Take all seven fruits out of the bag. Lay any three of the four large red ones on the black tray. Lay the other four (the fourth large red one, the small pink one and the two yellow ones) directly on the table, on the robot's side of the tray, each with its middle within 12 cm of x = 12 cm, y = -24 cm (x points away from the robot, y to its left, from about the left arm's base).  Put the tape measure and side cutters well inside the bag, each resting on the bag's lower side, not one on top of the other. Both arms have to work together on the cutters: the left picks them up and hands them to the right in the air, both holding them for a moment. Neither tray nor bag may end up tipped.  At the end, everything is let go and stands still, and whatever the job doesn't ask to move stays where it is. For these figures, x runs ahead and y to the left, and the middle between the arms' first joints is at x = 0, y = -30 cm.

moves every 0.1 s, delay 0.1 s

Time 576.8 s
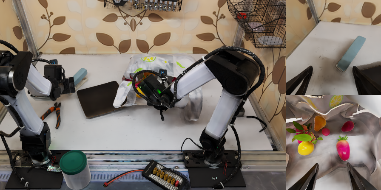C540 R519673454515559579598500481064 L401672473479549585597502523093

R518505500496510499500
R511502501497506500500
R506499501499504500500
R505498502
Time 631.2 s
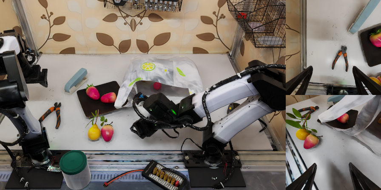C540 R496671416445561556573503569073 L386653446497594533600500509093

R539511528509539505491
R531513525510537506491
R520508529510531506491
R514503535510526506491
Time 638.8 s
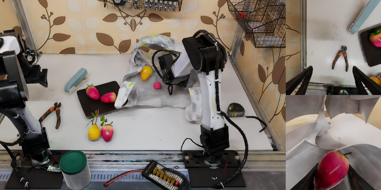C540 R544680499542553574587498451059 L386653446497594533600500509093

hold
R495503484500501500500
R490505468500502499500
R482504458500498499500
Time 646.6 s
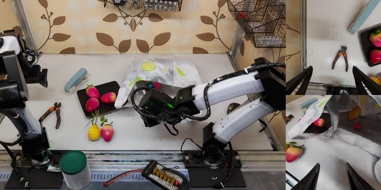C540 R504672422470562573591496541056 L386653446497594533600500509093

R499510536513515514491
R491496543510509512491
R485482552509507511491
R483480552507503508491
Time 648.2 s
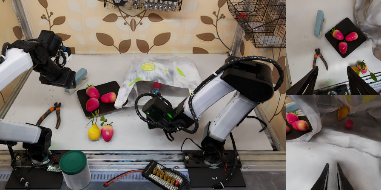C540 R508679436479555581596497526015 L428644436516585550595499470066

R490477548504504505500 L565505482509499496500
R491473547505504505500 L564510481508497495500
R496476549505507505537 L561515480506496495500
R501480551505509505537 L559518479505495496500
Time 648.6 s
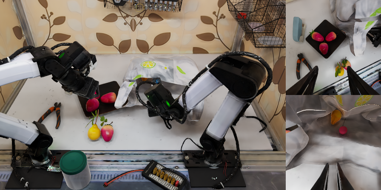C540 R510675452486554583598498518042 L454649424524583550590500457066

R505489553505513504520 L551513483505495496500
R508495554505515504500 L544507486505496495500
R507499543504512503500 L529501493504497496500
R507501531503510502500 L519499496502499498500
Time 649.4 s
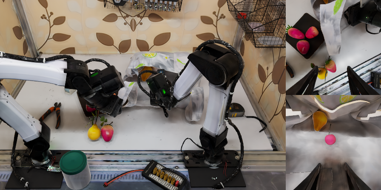C540 R516680466500556583600496503052 L467656416523584549589501455066

R495488512505502503500 L505493503503499498500
R495489511505502503500 L505493503503499498500
R496490510504502503500 L504494503503500498500
R498493507503502502500 L503496503
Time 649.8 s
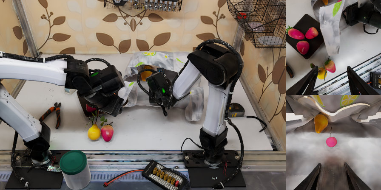C540 R514678468499554584600499502052 L468655416524583550589501455066

R501496503 L501498502
R502499501
R503500500
R502500500
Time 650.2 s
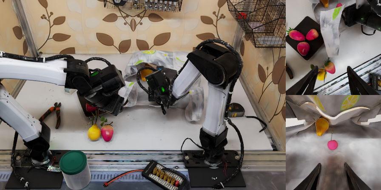C540 R514677469499553585600499502052 L469654417525582552590501456066

hold
hold
hold
hold
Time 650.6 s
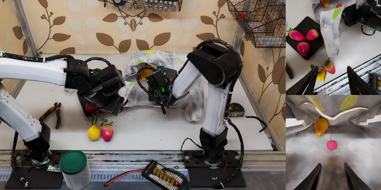C540 R514677469500552585600499501052 L469654417525582552590501456066

hold
R496504511500498501500 L505509506499502500500
R492507522501497501500 L511518512499504500500
R491511531501496501500 L513526517498504500500
R490511534501495501500 L511534520497503502500
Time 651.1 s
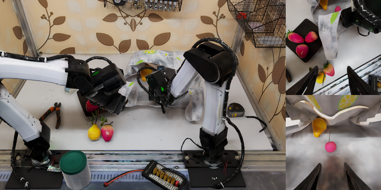C540 R515680474502553585600499498052 L471656420526581552589500455066

R490509533501495501500 L507528516498501502500
R491507532501495501500 L507519513499499500500
R493506526500496501500 L504511506499500500495
R496506521500497501500 L500510502498500500495
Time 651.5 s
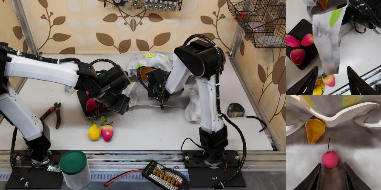C540 R515684484503552585600499497052 L474660425526581553589501455064

R496504511500497500500 L498509500498500501491
R495502505499496500500 L497510500498500501491
R493500501499495500495 L496510499498500502491
R493499500499495500495 L496510499497500502491
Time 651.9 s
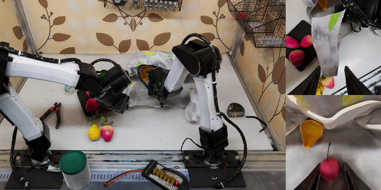C540 R515685487503552585600499497050 L474660426526580553589500455052

R494500500499496500491 L496510499497500502491
R495500500499496500491 L496508498498500502491
R495500500500497500491 L498505498499501501491
R497500500500497500491 L500502499499501500491
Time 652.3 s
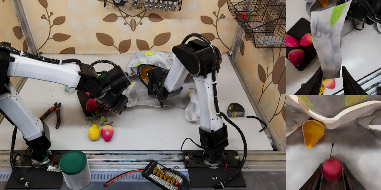C540 R514685487501553585600499499039 L473663425524582552590501456038

R498499500500498500491 L501500499499500500491
R498499500500499501491 L501499500500500500491
R499499500500500501491 L500499500500500500491
R500499500500500501495 L500498500500500500491
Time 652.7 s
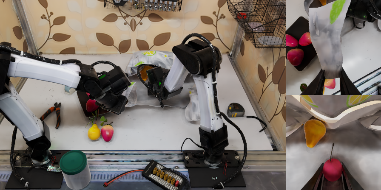C540 R514685487500553585600499500036 L473663425525582551589501455028

R500499500500500501495 L500499500500500500495
R500500500500500501495 L500499500500500500495
R500496498499499500506 L500499501500500500495
R500491496498499499500 L500499500500500500506
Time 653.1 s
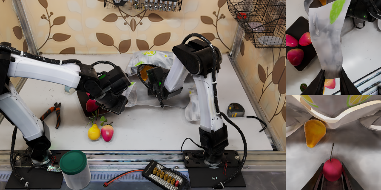C540 R514685487500553585600499501036 L473663425525582551589501455028

R500487498499500499500
R501484500501501500500
R500486502
R501490501
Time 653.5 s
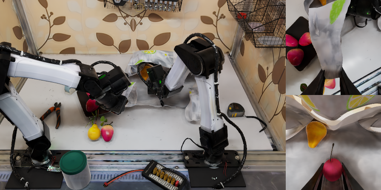C540 R514683487499554584600499501036 L473663425525582551589501455028

R501492500
R501492500
R501492500
R501492501
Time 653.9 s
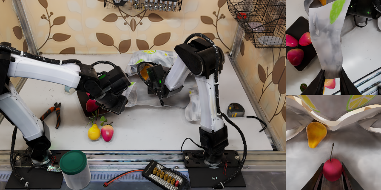C540 R514682487499554584600499501036 L473663425525582551589501455028

R501492501
R501495501
R502498501
R502500500
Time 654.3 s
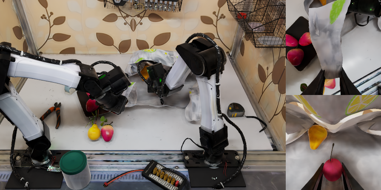C540 R514681487499553585600500501036 L473663425525583551589501455028

R502500500
hold
L501498501
L501498501
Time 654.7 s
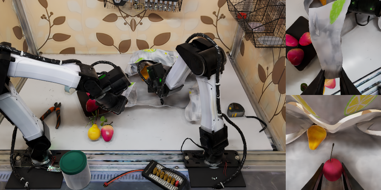C540 R514681487500553585600499500036 L473663425524583551589501455028

hold
hold
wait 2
R495501484500496500500
R491502469500493500500
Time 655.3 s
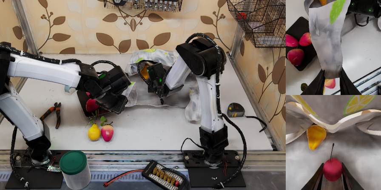C540 R514681486500553585600499501036 L473663425525582551589501455028

R487503453499489500500
R483502445499487500500
R486501445499487500500
R489500445498489499500
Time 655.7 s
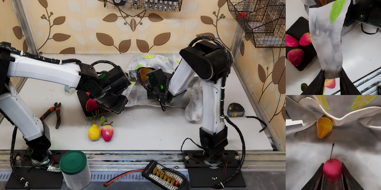C540 R510680472491554584599498512036 L473663425525582551589501455028

R494500445499491499500
R497501444498493499500
R506508440497493497500
R512514438495494495500
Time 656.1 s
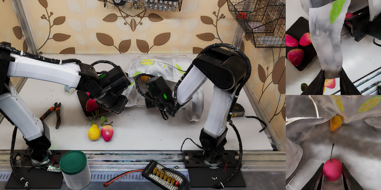C540 R506676455480552583597500524036 L473663425525582551589501455028

R516516432493491493500
R517516428492488491500
R504514430490478490500 L500500500500500500537
R493515434487469488500 L500500500500500500537
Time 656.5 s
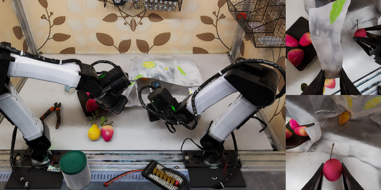C540 R505673434465553578591501541036 L473663425525582551589501455043

R480516446487465487500 L490489491498499502522
R469515452487460487500 L480477483495499505500
R452510457492459491500 L465462482495500505500
R437502459496458498500 L454454483495502505500
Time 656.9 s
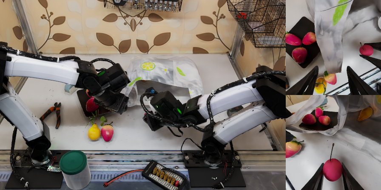C540 R497673421448562558574500567036 L470656424523584550589502455065

R433504463500462502500 L439466497497503504500
R432503467502467506500 L431482511498503505500
R442506478502475508500 L429492520499501505500
R451509486502482508500 L435498519498502505500
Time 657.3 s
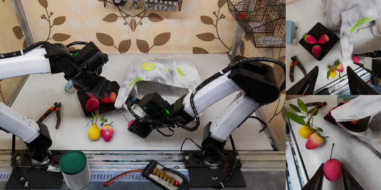C540 R480678413435565539551499586036 L451642429524582552592499460065

R468515494500489504500 L450500515498503504500
R479520498499494501500 L462500512499503503500
R486512498499495501515 L479503507499504501500
R490506498499496502515 L488504505499503500500
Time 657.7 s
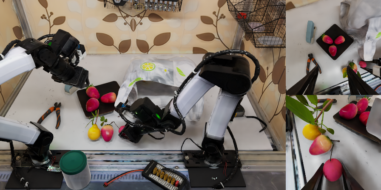C540 R474685412433566535546499589041 L434639435519582554594501465065

R492500496500496502510 L497505502499503500500
R493501496499496502500 L501505500499503500500
R495503496499496501500 L504504499499503500500
R496504496499497501500 L503504499
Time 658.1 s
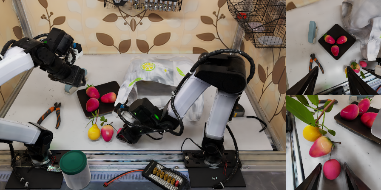C540 R473684412431564535545500589050 L433640436520582554593501464065

R497504496 L503504499
R499503497 L502504499
R500501498 L502504499
L502504500
